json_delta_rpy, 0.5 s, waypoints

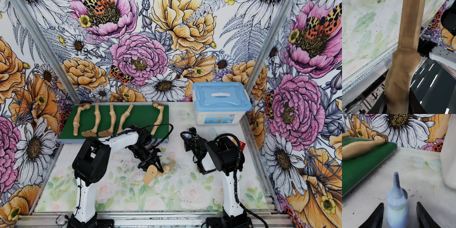R 460 -151 38, 91 35 -22, 36 -93 0, 45. L 208 5 111, -61 -67 -42, 25 -67 70, 29. Camera -104 -49 901, 65 -1 -76, -1 -100 0

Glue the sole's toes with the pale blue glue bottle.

{"right": {"position": {"x": 0.2, "y": 0.1, "z": 3.1}, "rotation": {"roll": 0.0, "pitch": -0.5, "yaw": 0.0}, "grip": 0.35}, "left": {"position": {"x": -0.2, "y": 0.0, "z": 0.0}, "rotation": {"roll": 0.0, "pitch": 0.1, "yaw": 0.0}, "grip": 0.00}}
